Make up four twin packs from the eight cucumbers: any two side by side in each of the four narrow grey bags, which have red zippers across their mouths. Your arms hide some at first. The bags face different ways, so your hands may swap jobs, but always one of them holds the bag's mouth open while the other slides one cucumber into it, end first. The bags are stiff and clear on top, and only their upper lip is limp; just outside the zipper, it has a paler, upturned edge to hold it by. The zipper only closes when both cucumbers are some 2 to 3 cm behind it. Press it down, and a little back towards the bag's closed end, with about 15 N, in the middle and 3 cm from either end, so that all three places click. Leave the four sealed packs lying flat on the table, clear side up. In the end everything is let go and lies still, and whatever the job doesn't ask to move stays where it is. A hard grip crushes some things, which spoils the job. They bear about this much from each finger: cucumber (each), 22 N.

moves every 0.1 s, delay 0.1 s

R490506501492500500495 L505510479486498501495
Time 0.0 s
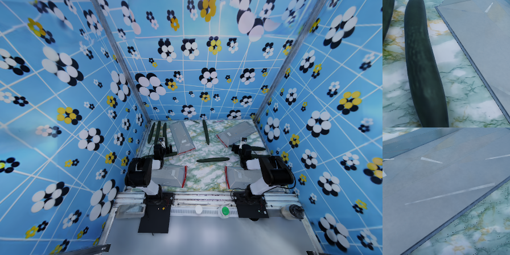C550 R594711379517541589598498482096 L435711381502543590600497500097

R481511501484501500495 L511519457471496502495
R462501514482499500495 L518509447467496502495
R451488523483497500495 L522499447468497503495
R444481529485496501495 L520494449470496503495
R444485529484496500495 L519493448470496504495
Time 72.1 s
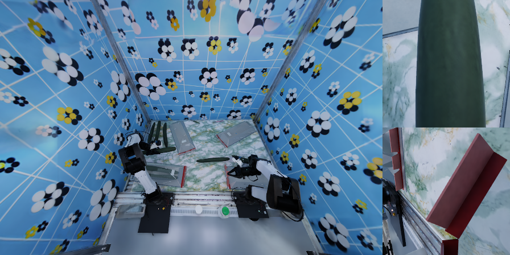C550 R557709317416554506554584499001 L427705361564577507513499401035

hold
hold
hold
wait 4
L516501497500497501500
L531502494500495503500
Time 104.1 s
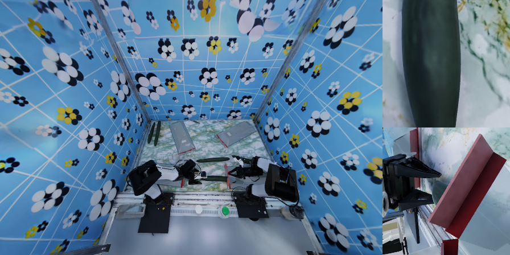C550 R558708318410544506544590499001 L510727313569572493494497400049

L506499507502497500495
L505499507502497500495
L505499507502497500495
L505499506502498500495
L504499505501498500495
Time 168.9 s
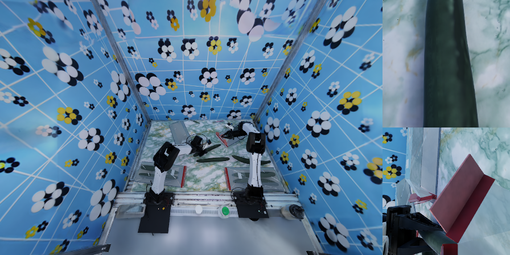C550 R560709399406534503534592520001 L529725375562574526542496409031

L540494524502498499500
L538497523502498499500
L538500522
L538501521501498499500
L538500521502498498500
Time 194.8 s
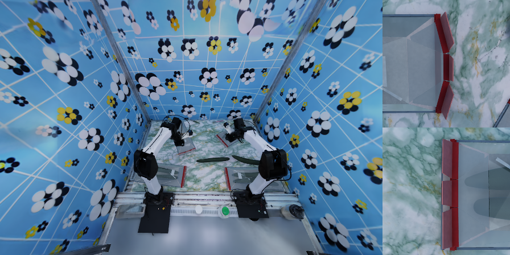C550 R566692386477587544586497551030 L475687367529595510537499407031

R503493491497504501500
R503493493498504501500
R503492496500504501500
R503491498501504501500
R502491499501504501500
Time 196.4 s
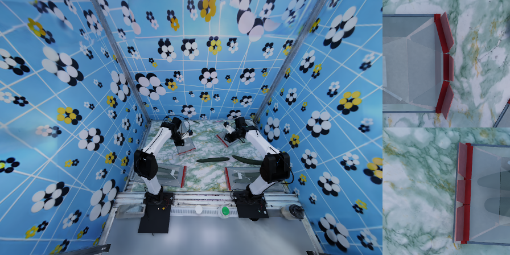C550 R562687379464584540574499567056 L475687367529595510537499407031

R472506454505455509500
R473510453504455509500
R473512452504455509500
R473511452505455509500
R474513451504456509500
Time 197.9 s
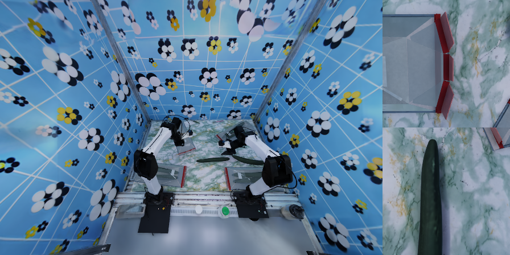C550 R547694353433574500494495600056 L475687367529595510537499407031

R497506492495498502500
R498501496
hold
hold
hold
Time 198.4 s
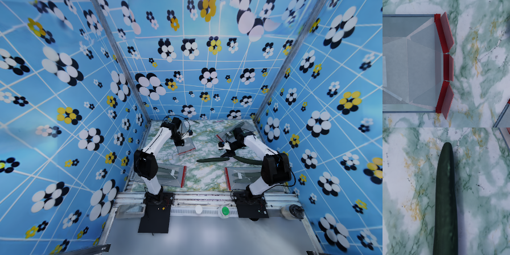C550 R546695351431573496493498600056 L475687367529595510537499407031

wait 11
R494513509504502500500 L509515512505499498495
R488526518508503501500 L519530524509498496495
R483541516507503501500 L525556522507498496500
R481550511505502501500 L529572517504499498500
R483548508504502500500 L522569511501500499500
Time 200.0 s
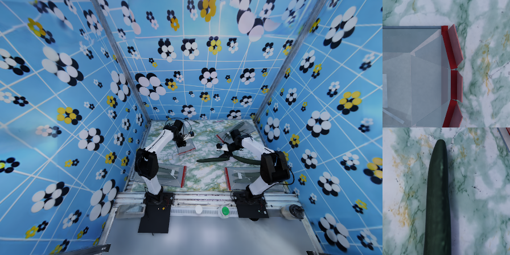C550 R542705353431572498493495600056 L480700370531594514538501407026

R485545507504502500500 L515557507501500500500
R490538507504502500500 L506543503501500500500
R493535507503501499500 L501537498499499501500
R497533502501501499500 L500528497
R499534497498501498500 L500519497
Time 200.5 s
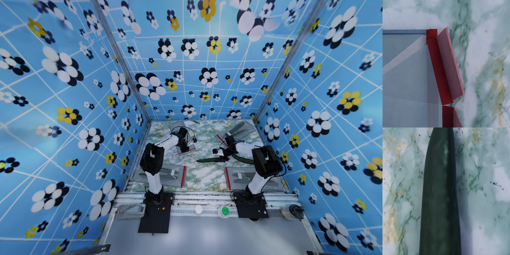C550 R538722353430572497492496600056 L483718370530595511538499407026

R500524495499501498495 L501511498500500500495
R500514497500501498495 L501508498500500500495
R499505500501501499495 L500508496499500501495
R500504501501501499495 L500508495499500501495
R500504500501501499495 L499507496499500501495
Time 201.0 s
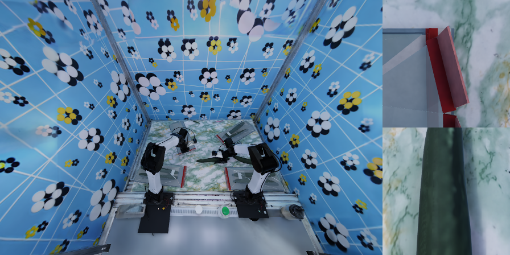C550 R538726352431572496492498600048 L483719370530595512538499407019

R500504499501501498495 L499505497499500501495
R501504498500501498495 L499502500499500500495
R501503499500501499495 L500501500500500500495
R501502499500501499495 L500501500500500500495
R501502499500500499495 L500500500500500500495
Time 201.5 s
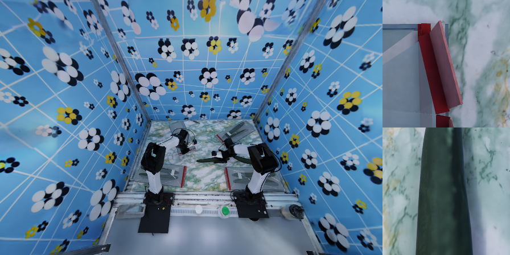C550 R538726352431572497493498600040 L483721369529595511537499407010

R502502500501500499495 L500500500500500500495
R502501500501500499495 L500500500500500500495
R502501501501500499495
R502501501501500498495
R502501501501500498495
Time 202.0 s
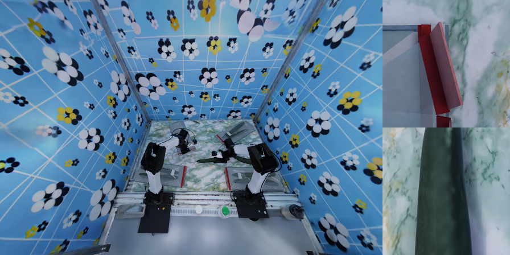C550 R538726351431572496493499600032 L483721370529595511537499407001

R502501501501500498495
R502501502501500498495
R502501501501500498507
R503487495498500498500 L506497493488494496500
R505473489494500497500 L511494486476487491500
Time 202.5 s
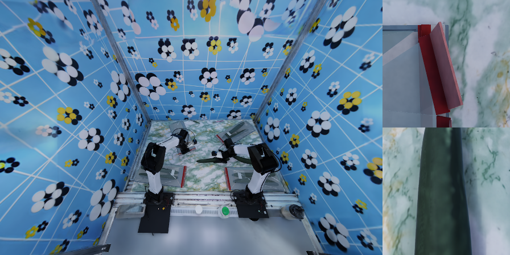C550 R538726351431572496493499600031 L483721369530595510538498408001

R503459496498500499500 L518488490470483487500
R498448504502500502500 L521484493469482485500
R494456507504499505500 L519481499471482484500
R494469504502499505500 L518480502472482483500
R494483499499499505500 L518479504473482482500
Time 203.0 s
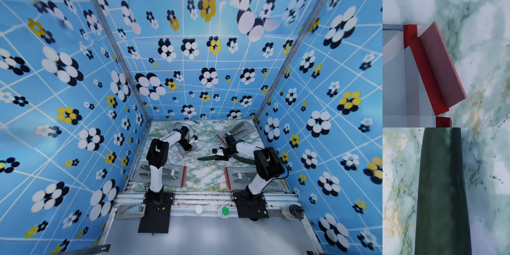C550 R540716352435576499494497600031 L491718371546588487553461424001

R495487498498499505500 L519478507474482481500
R493486500499499506500 L518477507475483479500
R493486501500499506500 L517475508475484477500
R493487502500499506500 L513474506475487476500
R494488501501499506500 L511473506475489475500
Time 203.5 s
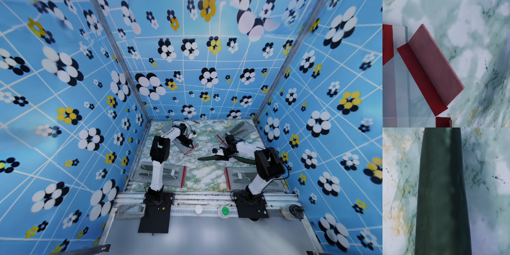C550 R539714352434575497494498600031 L496714376568570477553432449001

R495491500501499504500 L506479508479491477500
R497494500 L502484510482493480500
R499497500 L501486507487495485500
L501486503492497490500
L502485498495499493500
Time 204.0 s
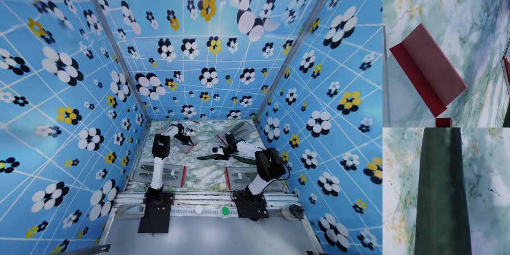C550 R538712351432573497493498600031 L496713379579554473544418465001

L502486498497499495500
L502487499497499495500
L501487499498499495500
L501489499498500496500
L500492500
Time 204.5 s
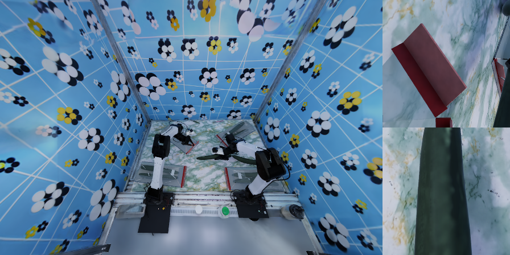C550 R538712351432573497493497600031 L496711379581551472542415467001

L500494501
hold
hold
L500502500
L500502500
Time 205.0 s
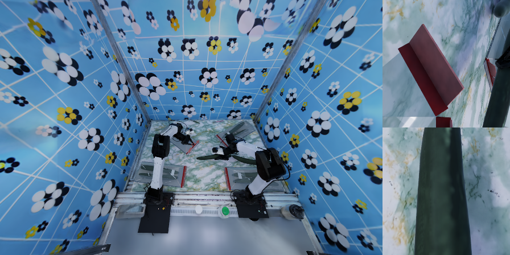C550 R538712351432573497493497600031 L496709379582550472541415468001

L501503500
L500502501
L500502501
L500502501
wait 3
R500498512500518500500
R500495523500536500500
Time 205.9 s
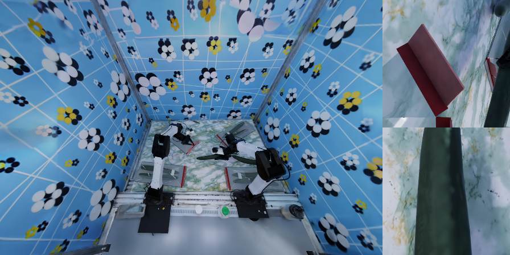C550 R538712352432573499496497600031 L496710379582550472540414468001

R501494522500547501500
R501494521500551502500
R503498519500552503500
R505500519501553504500
R501503518502549505500
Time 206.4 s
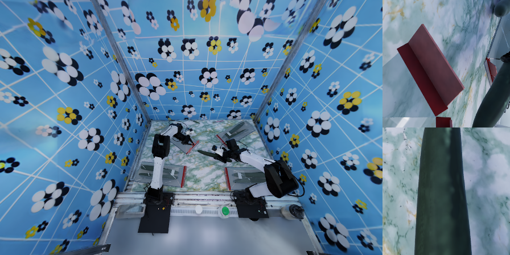C550 R538712352443574535550497586031 L496710379582550472540415467001

R497503518504545507500
R487511522505530506500
R480518525504517504500
R477519530503509502500
R474516530502506501500
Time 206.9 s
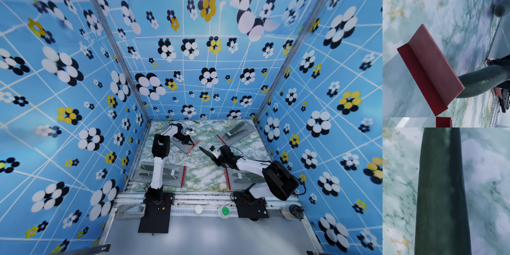C550 R533722354454577545569499572031 L496710379582550472540415467001

R467500538505505503500
R462492543507504505500
R461493545507504505500
R463498542506504504500
R464503540506503504500
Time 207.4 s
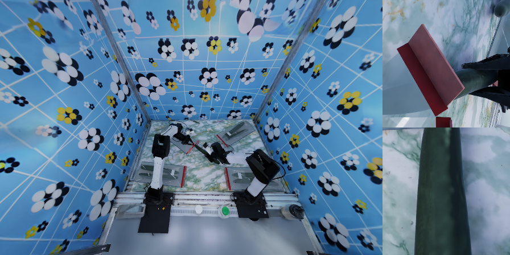C550 R519722366452574547569499572031 L496710379582550472540415467001

R464504540506503504500
R466505539506503505500
R467505538506503505500
R478504527504503503500
R487504516503503502500
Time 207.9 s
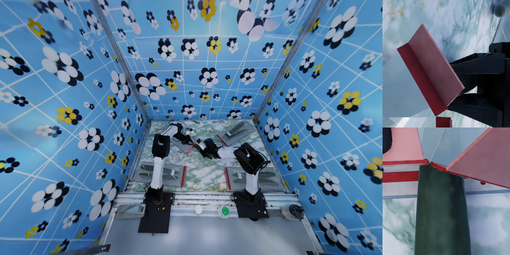C550 R509724377450572548569499572031 L496710379582550472540415467001

R494503509503503501516
R496504507502503501516
R497504507502503501510
R497504507502503501500
R497504507502503501500
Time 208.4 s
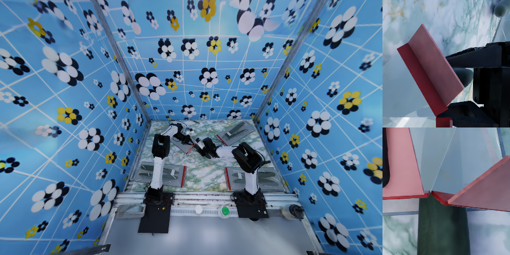C550 R508724377450572549569499572046 L496710379582550472540415467001

R497504508502503501500
R509496493500501499500
R522488478497498497500
R540477458498495498514
R552466446500493500514
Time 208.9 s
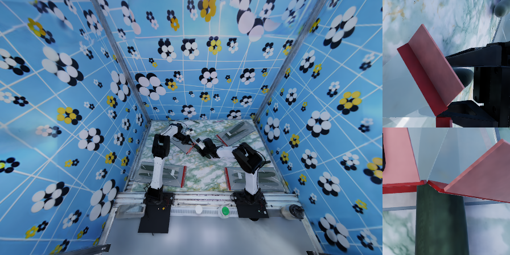C550 R514721371451572548569499572056 L496710379582550472540415467001

R559473439501492501508
R562487437501492500500
R556503444499494499500
R549509451498496498500
R529507470498497499500
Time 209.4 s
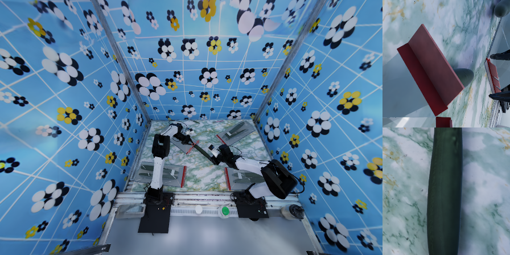C550 R536714351448569549567498574060 L496710379582550472540415467001

R514506482498497499500
R505506489498497499500
R504508491497497498500
R505508491497497498500
R505508491497497498500
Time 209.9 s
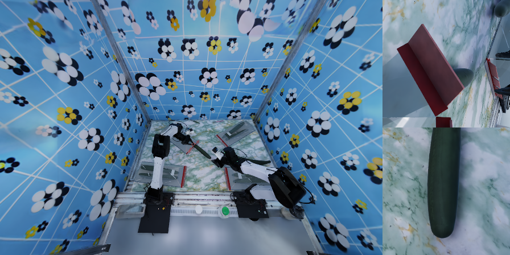C550 R538714350447569549566498575060 L496710379582550472540415467001

R504507492498498499500
R503505494
R501501497
R500498500
R500497501
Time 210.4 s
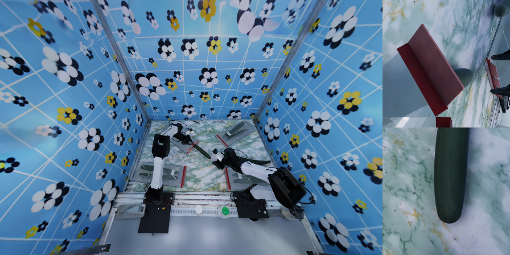C550 R539716348447571546565499576060 L496710379582550472541415467001

R500498501
hold
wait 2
R490502513502501501500
R480504525505502503500
R475511530504502503500
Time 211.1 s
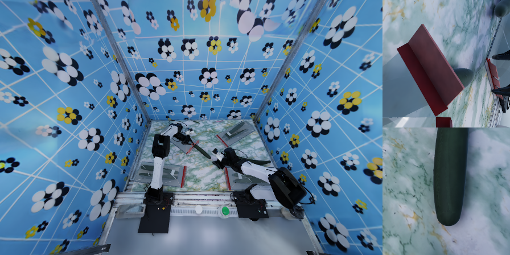C550 R537719350447572545565499576060 L496710379582550472541415467001

R473510533505502503500
R477510527504501503500
R481514519503501502500
R487510512502501501495
R490502510502501501495
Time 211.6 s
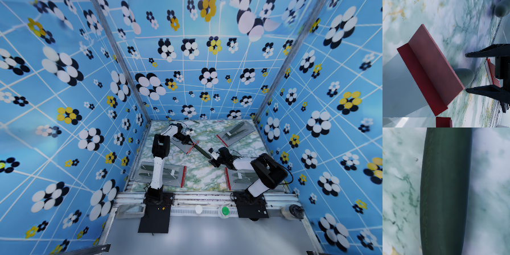C550 R532726354447572545564499577059 L496710379582550472541415467001

R500500500500500500500
R500500500
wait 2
R497499502
R494498505501501501500
R491497506
R489496508
R490497509502501501495
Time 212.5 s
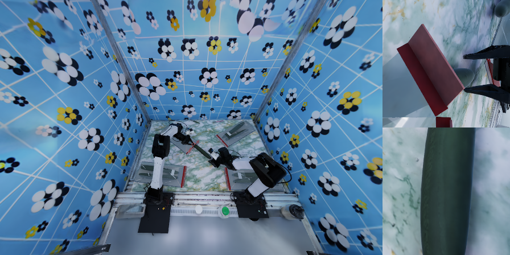C550 R532726355447572545564499577056 L496710379582550472541415467001

R491498508501501501495
R494499507501501501495
R495499507501502501495
R495498507501502501495
R495498507501501501495
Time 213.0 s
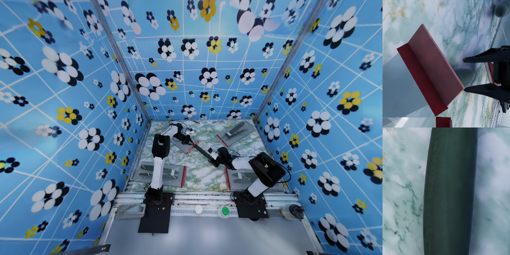C550 R531726355447571545564499577046 L496710379582550472541415467001

R495498506501501501495
R496498504501501500495
R498499502501501500495
R500500501500500500495
R501501501500500500495
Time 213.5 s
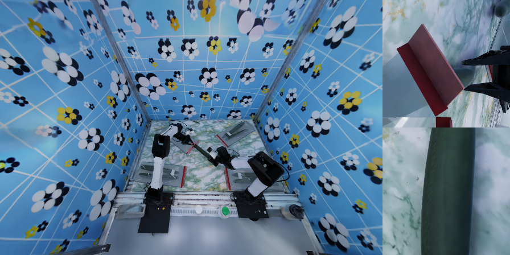C550 R530725357447571546565499576037 L496710379582550472541415467001

R501501500500500500495
R501500500500500500495
R501500500500500500495
R501500500500500500495
R500500499500500500495
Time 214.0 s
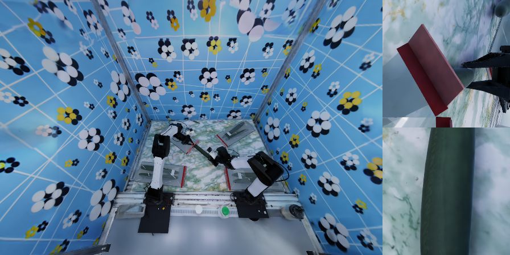C550 R530726357447571546565499576028 L496710379582550472541415467001

R500500499500500500495
R500500499500500500495
R501500500500500500495
R501500500500500500495
R500500499500500500495
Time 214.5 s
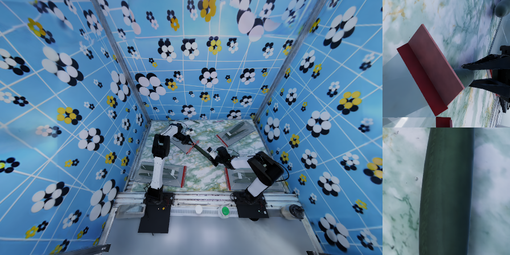C550 R530726357447571547565499576024 L496710379582550472541415467001

R500500499500500500495
R489489510504500505507 L500498499498500498500
R479478522509500509500 L500496497496500495500
R469472531514500515500 L500495498495500494500
R461466538519500519500 L500494498494500493500
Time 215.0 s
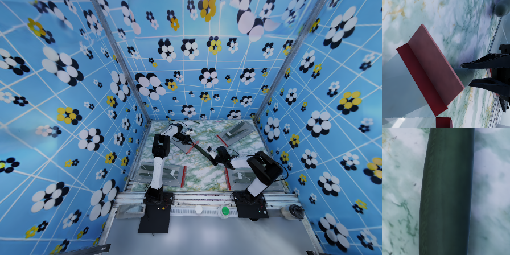C550 R527724360445568549566499575024 L496710379582549471540414468001

R459467536519499521500 L500493499494500492500
R460468535519499521500 L500492498493499492500
R457467537520499522500 L500492498493499492500
R455467539521499523500 L500491498493499492500
R453470539520499522500 L500493499493499492500
